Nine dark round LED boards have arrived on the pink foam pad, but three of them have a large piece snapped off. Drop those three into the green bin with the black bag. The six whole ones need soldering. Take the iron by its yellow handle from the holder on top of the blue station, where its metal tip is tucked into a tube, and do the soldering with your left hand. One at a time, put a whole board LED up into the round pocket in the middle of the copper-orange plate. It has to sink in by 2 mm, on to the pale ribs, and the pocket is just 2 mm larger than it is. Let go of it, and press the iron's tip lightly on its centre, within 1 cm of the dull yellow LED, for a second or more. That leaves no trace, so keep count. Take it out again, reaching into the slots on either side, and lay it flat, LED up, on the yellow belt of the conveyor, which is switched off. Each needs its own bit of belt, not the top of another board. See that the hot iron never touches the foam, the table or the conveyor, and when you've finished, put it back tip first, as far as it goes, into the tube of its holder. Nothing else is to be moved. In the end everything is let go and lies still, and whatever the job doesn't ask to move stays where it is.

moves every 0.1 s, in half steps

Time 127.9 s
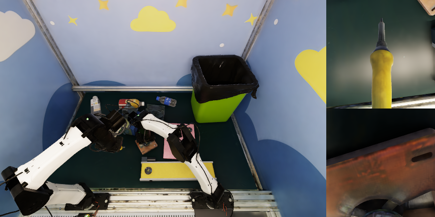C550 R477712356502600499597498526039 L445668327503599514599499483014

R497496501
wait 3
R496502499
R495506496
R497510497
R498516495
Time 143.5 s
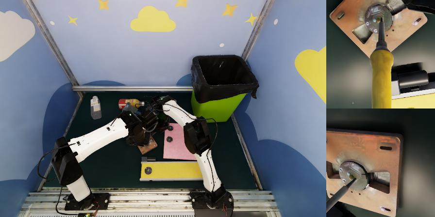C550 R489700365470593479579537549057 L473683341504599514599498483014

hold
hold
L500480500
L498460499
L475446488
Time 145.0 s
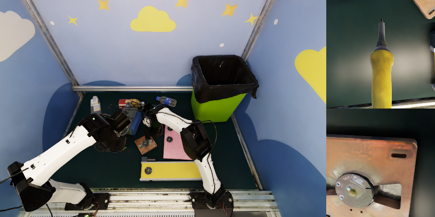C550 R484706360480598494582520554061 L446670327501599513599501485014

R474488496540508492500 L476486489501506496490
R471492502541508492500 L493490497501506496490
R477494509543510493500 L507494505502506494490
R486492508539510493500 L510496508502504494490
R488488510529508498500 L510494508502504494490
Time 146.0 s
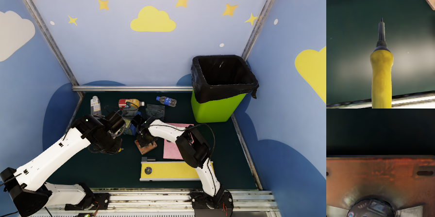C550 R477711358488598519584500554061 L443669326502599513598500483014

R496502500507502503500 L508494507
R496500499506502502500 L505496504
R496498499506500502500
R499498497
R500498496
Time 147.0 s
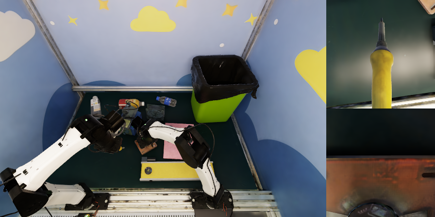C550 R477713358489597520584498554061 L444668327504599514598499483014

R499484504
R499486504
R499492502
hold
hold
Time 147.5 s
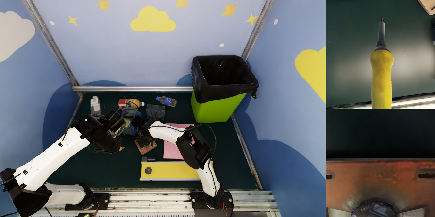C550 R477711358487597522584499554061 L444668327504599514599499483014

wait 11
R499510497
R498516495
R496520494
R493522495
R489522496500502500500
R489526496
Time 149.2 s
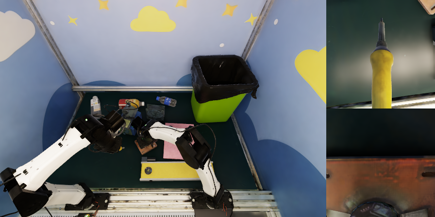C550 R476712357487597522585499553061 L444668327504599514599499483014

R491526496
R495526496
R497524497
R499524497
R499524497
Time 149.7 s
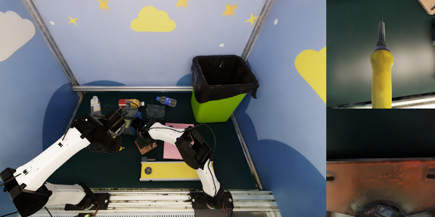C550 R476713357486596523585500552061 L444668327504599514599499483014

R499524497
R499520497
R499512497
hold
hold
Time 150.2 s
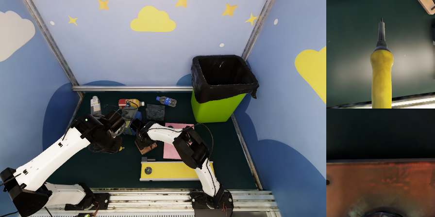C550 R476716357488597522585499553061 L444668327504599514599499483014

hold
R500498500500500500469
R502500501498500499469
R500498500498500499483
R501500498498500499492
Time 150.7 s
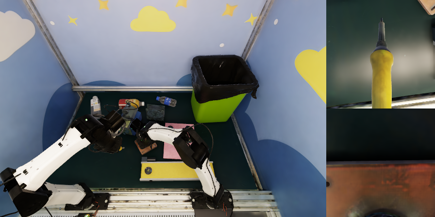C550 R475716357488597522585499553039 L444668327504599514599499483014

R501498498498498499492
R500498500498500499492
hold
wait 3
R499492502
R500486504
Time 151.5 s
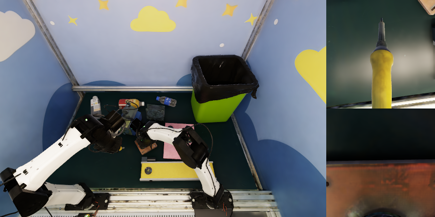C550 R476715357489597521585498553039 L444668327504599514599499483014

R499464504
R497444503
R503422480503490503490
R514408456502484505490
R528418432502476505490
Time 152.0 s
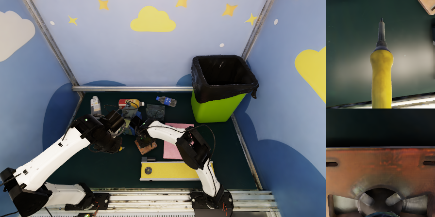C550 R477708354490598520584498555039 L444668327504599514599499483014

R534434417504470506490
R535462408502466505490
R522480436503474503490
R518484442504474506490
R516480440505472508490
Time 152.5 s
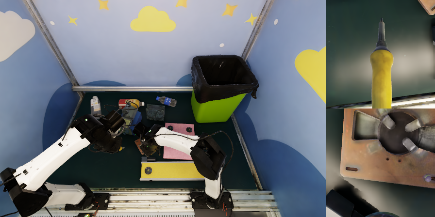C550 R485703339489598516574498567039 L444668327504599514599499483014

R525478424505468510490
R512474445507474511490
R510474446508474514490
R514482441507474511490
R524486426505470510490
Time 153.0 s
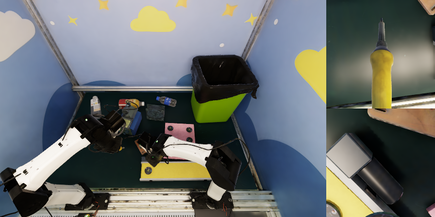C550 R491702326486598514563498578039 L444668327504599514599499483014

R513484443505476510490
R507500458505480510490
R506516468505482510490
R508528467503484508490
R502520471503484510490
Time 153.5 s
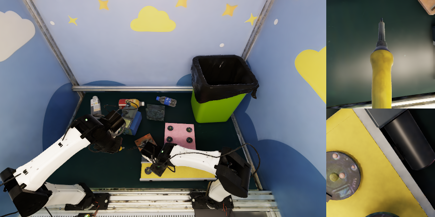C550 R496706317485598512554498584039 L444668327504599514599499483014

R492506482506488513490
R488504491506490513490
R487506495506494513490
R488508498504494512490
R490510498505496510490
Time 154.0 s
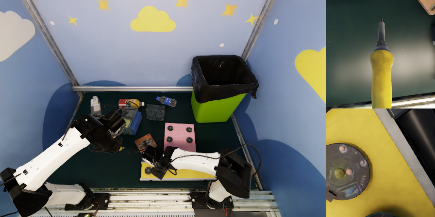C550 R496708315483598512552498585039 L444668327504599514599499483014

R490512498505496510490
R490514498503496510490
R490510498503496508490
R490506498503496508516
R492504499502496507516
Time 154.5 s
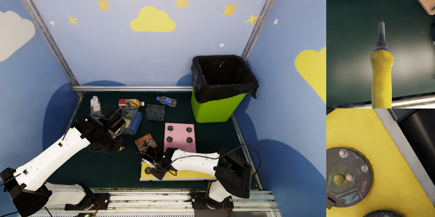C550 R495710315481597513552499586048 L444668327504599514599499483014

R494504498502496505511
R497504497502496505500
R497504497502496505500
R496502499
R494498500
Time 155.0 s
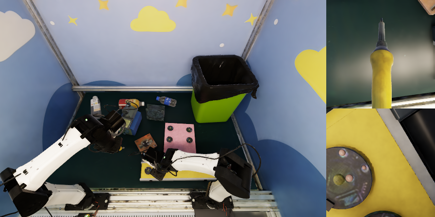C550 R495711315480597513551499586054 L444668327504599514599499483014

R494498498
R496498499
R496498499
R496498499
R496498499
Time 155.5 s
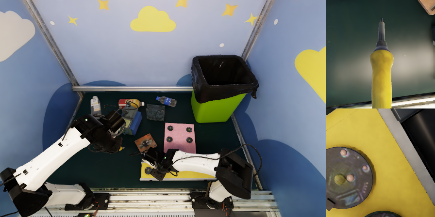C550 R495711315479597514550499586054 L444668327504599514599499483014

R496498499
R496498499
hold
R505500504
R507500505
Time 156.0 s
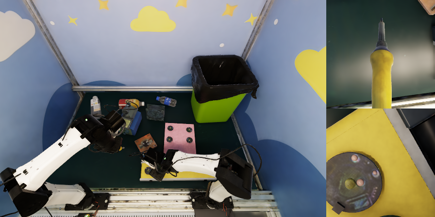C550 R494711314477596513549500587054 L444668327504599514599499483014

R507500503
R506500502
R506500502
R506500502
R504500501
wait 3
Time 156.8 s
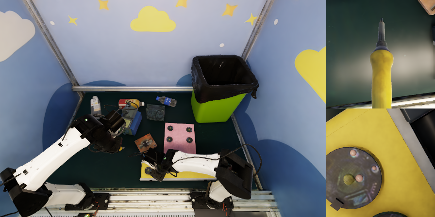C550 R495711314478597513549500587054 L444668327504599514599499483014

R499476502
R497454501
R508424514500504500500
R518402526501510503500
R543424540501520503500
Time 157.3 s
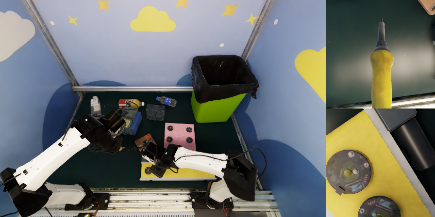C550 R495700317478596514553500585054 L444668327504599514599499483014

R564456546500526500500
R573486545498526495500
R572498547498526495500
R570502546499526497500
R570504546501524498500
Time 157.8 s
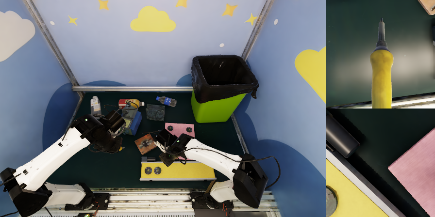C550 R509696329482596519570499571054 L444668327504599514599499483014

R570502548500524500500
R569502550500524500500
R567502549500524500500
R565504548502524501500
R563502548501524503500
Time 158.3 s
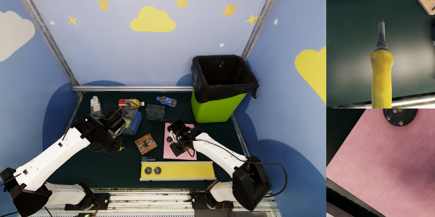C550 R524696341487596523584498554054 L444668327504599514599499483014

R561502549501524503500
R559502554501522503500
R555502557501522503500
R552500565503522503500
R528494551507514505500
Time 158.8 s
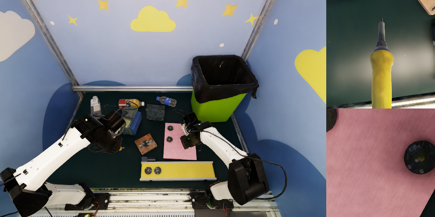C550 R538697350493597524594498535054 L444668327503599514599499483014

R520500548507512505500
R517508545507512505500
R521512546507514505500
R521510546507514503500
R510504536507508503500
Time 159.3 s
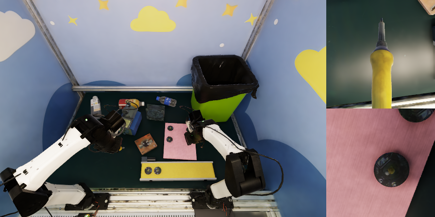C550 R544700355495597525596498526054 L444668327503599514599499483014

R502508529507504503500
R499510525507502503500
R498516523506502502500
R500522517
R502526511
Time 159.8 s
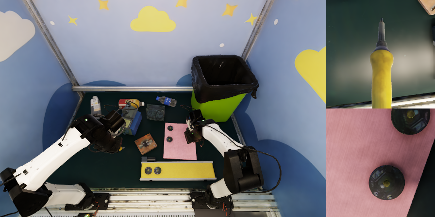C550 R544701358495596527597498525054 L444668327503599514599499483014

R503528508
R502526507
R500520506
R500516506
R499512504
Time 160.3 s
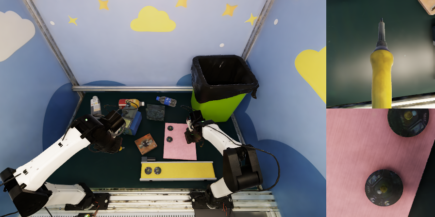C550 R545703359495596528597498524054 L444668327503599514599499483014

R499514502
R499514502
R498514499
R500510500
R497504501
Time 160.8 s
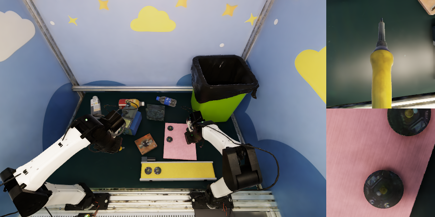C550 R545705359495596527597498524054 L444668327503599514599499483014

R499502502
R497500501
hold
hold
hold
R500512506
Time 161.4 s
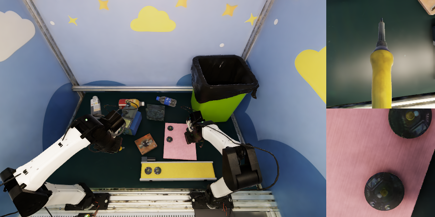C550 R545705359494596528597499524054 L444668327503599514599499483014

R499524513499498502500
R498536516
R498538516
R497532518
R497522518
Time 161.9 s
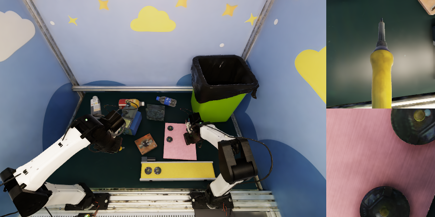C550 R544712361494597525597499525054 L444668327503599514599499483014

R498512516506500502500
R498510510
R500512506
R500516504
R501518503
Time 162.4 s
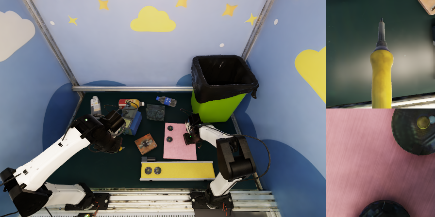C550 R544715362493596527597500525054 L444668327503599514599499483014

R500516504
R499510504
R500504504
R500504504
R500504504
R500504504
R500504504
R500504504
R500504504
R499504504502500501477
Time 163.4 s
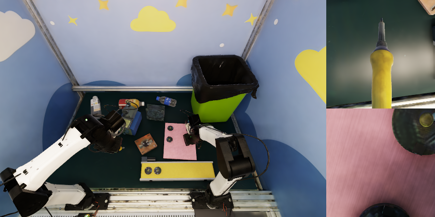C550 R544716362493596527597500525048 L444668327503599514599499483014

R500504504502500501477
R499504502502500501488
R498504499500500500492
R498504499500500500492
R500504500500500500492
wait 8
R498482499
R498462499
R472440496496500499490
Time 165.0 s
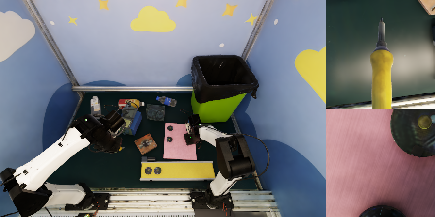C550 R544716363493596527597500525039 L444668327503599514599499483014

R445418492494500498490
R419422493494502498490
R412442484493504497490
R424466475487508495490
R431482474484512492490
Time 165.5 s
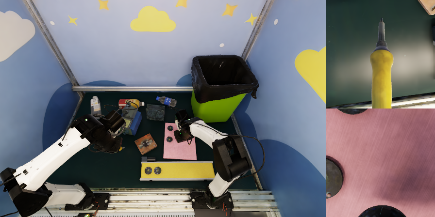C550 R529707361491597523595502530039 L444668327503599514599499483014

R429486477484512492490
R431484480486512491490
R428480481488512491490
R427480483488512491490
R428482481488510491490
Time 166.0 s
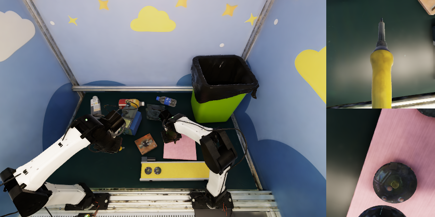C550 R512706358494599514596502529039 L444668327503599514599499483014

R429482479488510491490
R429482477486510491490
R429482477486510491490
R428482475486510491490
R429484473485508490490
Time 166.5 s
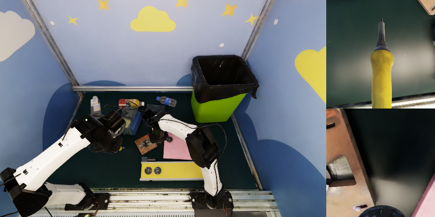C550 R492706356497600508596501528039 L444668327503599514599499483014

R430484471485508490490
R441494475486508491490
R457502477486508491490
R470506482488508491490
R477504487490506492490
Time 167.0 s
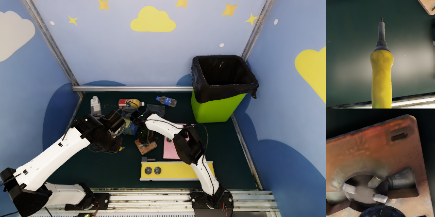C550 R480708355499600501596501527039 L444668327503599514599499483014

R481500488492506493490
R490492488494504493490
R494494487496504494490
R500498489498502495490
R498502493498502495490
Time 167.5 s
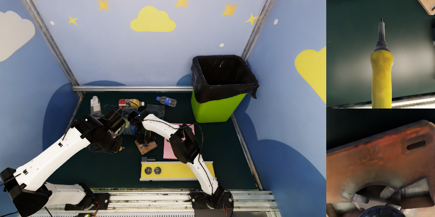C550 R477710355500600499597500526039 L444668327503599514599499483014

R496504494498502495490
R494506498
R493502497
R494494498
R494488498
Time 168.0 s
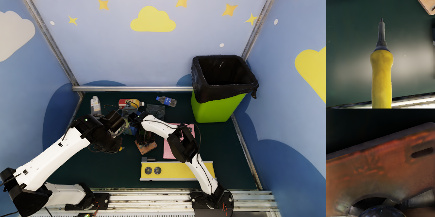C550 R477713355501600498597499526039 L444668327503599514599499483014

R494486498
R495486496
R495488496
R496488494
R498490495
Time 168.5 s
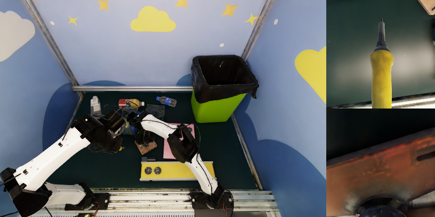C550 R475712355500600499597500526039 L444668327503599514599499483014

R503494493
R506498496
R505500498
hold
hold
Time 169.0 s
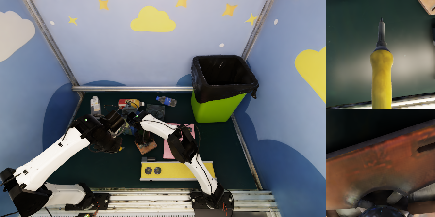C550 R476711354501600498597499525039 L444668327503599514599499483014

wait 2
R501506503
R503512503503500499490
R504514501
R506518500
R506518500
R507516498
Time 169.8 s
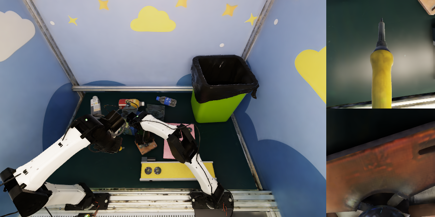C550 R476712355501600499597499525039 L444668327503599514599499483014

R507514498
R507512498
R509512499
R507512498
R507510498
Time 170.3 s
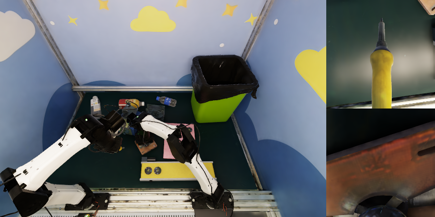C550 R476713354502600499597499525039 L444668327503599514599499483014

R504506500
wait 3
R498498506
R496498511
R494498517
R492498521
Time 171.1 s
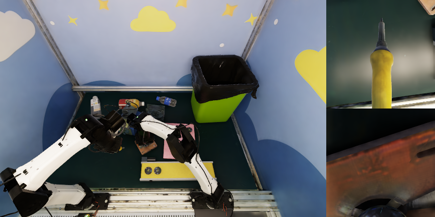C550 R476714355503600498597498525039 L444668327503599514599499483014

R491498518
R494498511
R496498509
R497498507
R497498507
R496498509
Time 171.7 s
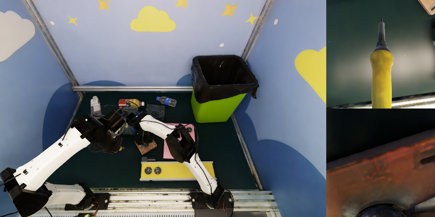C550 R475714356503600499597498525039 L444668327503599514599499483014

R497498507
R500498506
R500498504
R500498504
R500498504
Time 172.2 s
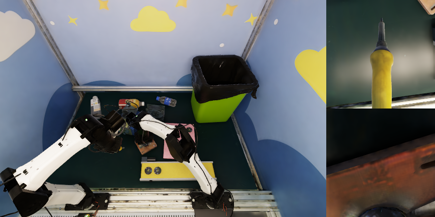C550 R475714356503600499597498525039 L444668327503599514599499483014

hold
hold
hold
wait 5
R498498499500500500519
R498498499500500500519
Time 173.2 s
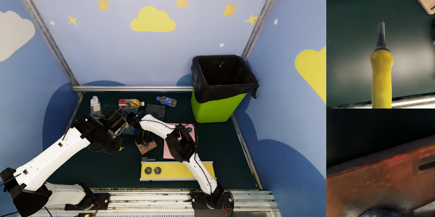C550 R475714357502600499597498525050 L444668327503599514599499483014

R498498499500500500514
hold
R501502496
R501502496
R505480498
R506456500
R518448509493490512500
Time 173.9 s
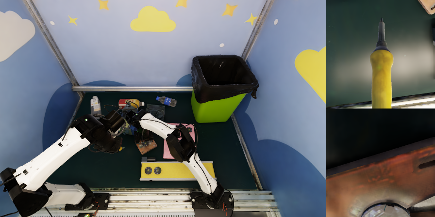C550 R474711358501600500597499526057 L444668327503599514599499483014

R533454515490480522500
R551460517484472530500 L522502510
R552448520485466539500 L542506520
R533438519489466545500 L567508532
R519440512492464544500 L581508539
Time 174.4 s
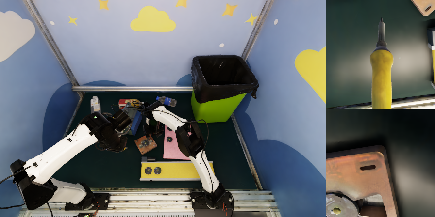C550 R485708363490599489593513534057 L448670328502599511598500482014

R512448502491466540500 L586504543506498496490
R507458494492470533500 L578510542506496496490
R502460488494476528500 L567514538506496496490
R501462485494482521500 L554516531506496496490
R501462487495486519500 L545512528506496496490
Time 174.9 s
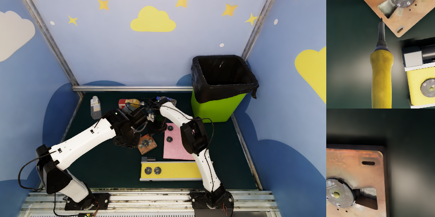C550 R488705367476596483584529546057 L462674335502599511598501481014

R501464487496488516500 L540506524506496496490
R499464491499492515500 L529500520506496496490
R495466492499494513500 L526502516506498496490
R493466491500496511500 L521502512
R493468491500498511500 L523504513
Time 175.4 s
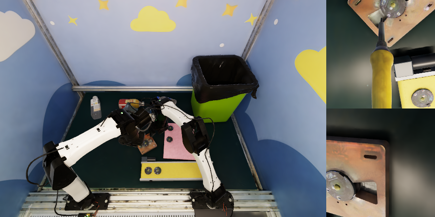C550 R489705366474594479581533549057 L467676338502599512598500482014

R494468493500498511500 L523506513
R494468493501498509500 L524506516
R498474495502500507500 L524504516
R499482497 L521500512
R501494498 L515498510
